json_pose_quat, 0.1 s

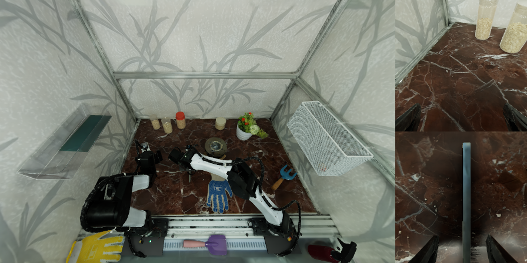R 314 109 27, 39 -2 -92, -2 -100 1, 57. L 369 361 83, 83 34 -44, 37 -93 -3, 94. Camera -50 61 798, 64 0 -77, -1 -100 0
{"right": {"position": [0.314, 0.109, 0.027], "rotation": [0.007, 0.979, -0.010, 0.202], "gripper": 0.057}, "left": {"position": [0.369, 0.361, 0.083], "rotation": [0.112, -0.835, -0.151, -0.518], "gripper": 0.094}}

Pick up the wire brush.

{"right": {"position": [0.318, 0.107, 0.022], "rotation": [0.005, 0.980, -0.006, 0.201], "gripper": 0.056}}
